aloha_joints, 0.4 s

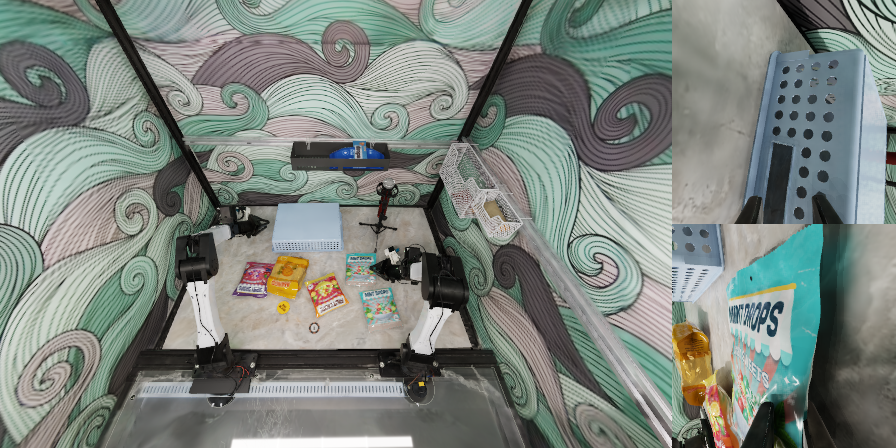R joints -9 110 43 5 -53 23, 356 -225 20, 40 75 -53, -8 -55 -83, 15. L joints 9 134 93 -6 44 -38, 571 275 63, 59 -62 -52, 16 -54 83, 26. Camera -118 -49 894, 64 -1 -77, -1 -100 1
[0.150, 2.335, 1.624, -0.099, 0.774, -0.670, 0.29, -0.162, 1.919, 0.743, 0.091, -0.932, 0.398, 0.17]

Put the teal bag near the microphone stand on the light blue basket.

[0.150, 2.335, 1.624, -0.099, 0.774, -0.670, 0.29, -0.208, 1.799, 0.786, -0.059, -1.015, 0.377, 0.00]
